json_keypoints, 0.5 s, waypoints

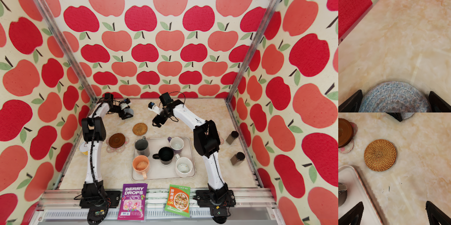R 429 18 119, 20 52 -83, 88 -46 -8, 91. L 591 246 16, 33 -70 -64, -92 -39 -4, 92. Camera -126 -50 868, 64 -1 -77, -1 -100 1
{"right": {"points": [405.0, -44.1, 218.9, 379.8, 44.0, 123.5, 477.9, -7.8, 114.7]}, "left": {"points": [551.5, 329.0, 92.6, 539.4, 223.4, 13.5, 642.6, 267.7, 18.4]}}

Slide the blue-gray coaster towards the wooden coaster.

{"right": {"points": [416.5, 21.0, 206.2, 389.5, 116.8, 118.8, 493.0, 74.5, 112.3]}, "left": {"points": [540.9, 381.3, 84.7, 535.6, 277.9, 2.0, 632.6, 334.6, 1.2]}}
